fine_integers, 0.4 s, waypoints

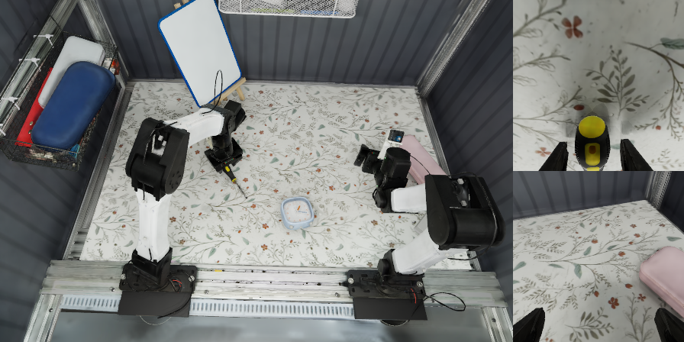R 384 -329 85, 91 -16 -40, -19 -98 -6, 93. L 351 150 22, 0 -1 -100, 57 -82 1, 47. Camera -169 45 885, 51 0 -86, 3 -100 1
38448,-32929,8489,25586,-3015,16931,9279,35118,14961,2229,29923,9337,14,4653

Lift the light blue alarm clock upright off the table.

38450,-32929,8494,25584,-3016,16933,9278,35058,15446,1693,30102,9126,-127,3158
